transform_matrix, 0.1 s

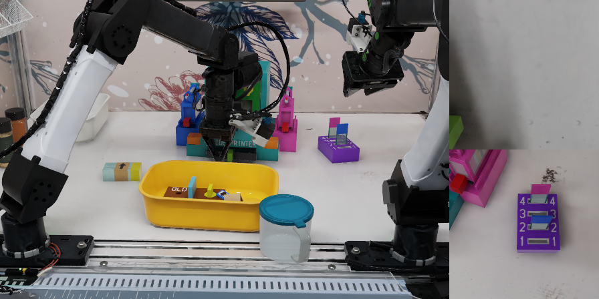R 305 -266 191, 66 14 -74, 21 -98 0, 43. L 324 11 38, 10 1 -100, -98 17 -10, 0. Camera -704 -27 467, 93 2 -37, 3 -100 0
right matrix: 0.724 0.212 0.657 0.305 0.160 -0.977 0.139 -0.266 0.671 0.004 -0.741 0.191; gripper: 0.043
left matrix: -0.169 -0.981 0.099 0.324 -0.985 0.171 0.010 0.011 -0.027 -0.096 -0.995 0.038; gripper: 0.000

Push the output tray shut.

right matrix: 0.723 0.211 0.658 0.305 0.160 -0.977 0.138 -0.266 0.672 0.006 -0.741 0.192; gripper: 0.042
left matrix: -0.114 -0.925 0.361 0.335 -0.994 0.106 -0.041 -0.002 -0.001 -0.364 -0.932 0.035
